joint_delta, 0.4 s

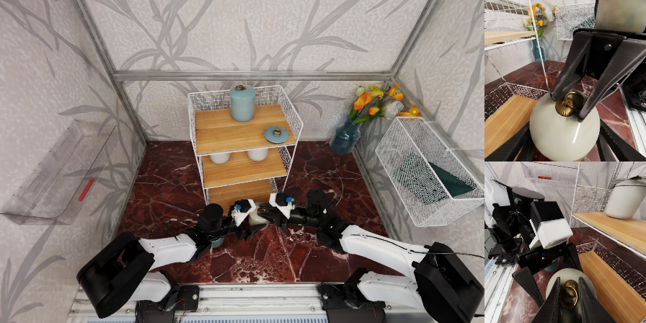R joints 37 70 28 26 -35 -13, 222 -8 207, 27 94 -22, 96 -26 7, 26. L joints -43 78 20 44 24 6, 224 6 162, 38 -90 -21, -92 -39 0, 74. Camera -118 66 880, 63 -1 -77, -1 -100 1

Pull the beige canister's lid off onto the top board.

R496478533442493493474 L499541482561499498487
